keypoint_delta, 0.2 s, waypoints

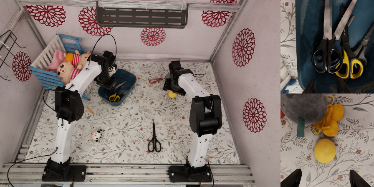R 222 832 551, 11 95 30, 94 0 -34, 79. L -176 824 565, 0 100 10, 91 4 -41, 31. Camera 918, 2 85 53, 100 -2 0

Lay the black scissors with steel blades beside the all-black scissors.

R500500500505501498496500501 L498496504514498501507501507
